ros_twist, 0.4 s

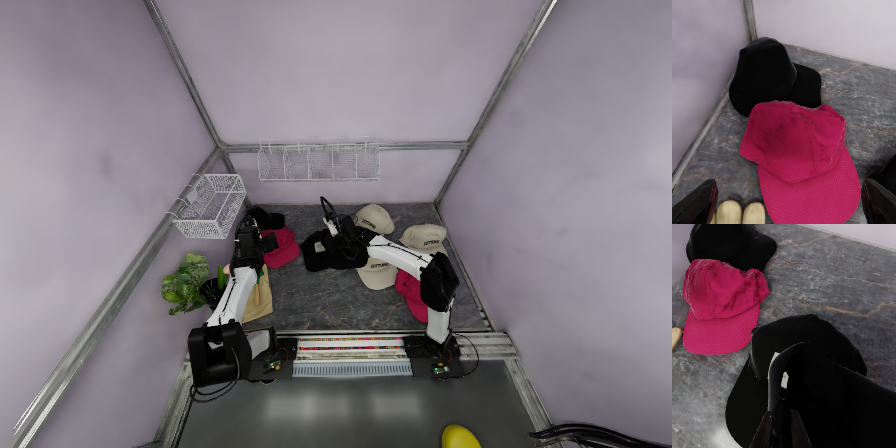R 387 86 167, 52 54 -67, 59 -79 -18, 13. L 373 370 189, 80 22 -56, 29 -96 4, 91. Camera -104 60 872, 63 -1 -77, -2 -100 0

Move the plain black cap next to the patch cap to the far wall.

right_twist: {linear: {x: 0.075, y: -0.082, z: 0.029}, angular: {x: 0.00, y: -0.05, z: 0.01}}
right_gripper: {position: 0.000}
left_twist: {linear: {x: 0.000, y: 0.000, z: 0.000}, angular: {x: 0.00, y: 0.00, z: 0.00}}
left_gripper: {position: 0.091}
